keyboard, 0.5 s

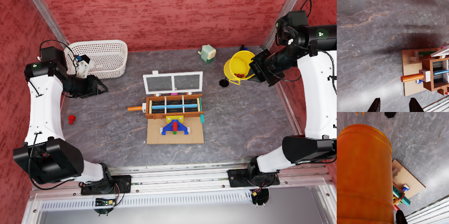R 268 513 423, -27 91 32, 55 42 -72, 5. L -271 589 428, 42 82 39, 90 -42 -8, 33. Camera 831, -2 87 49, 100 2 0

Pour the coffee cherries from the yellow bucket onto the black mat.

R> a18 r4 s15 i4 q13 l3 x5
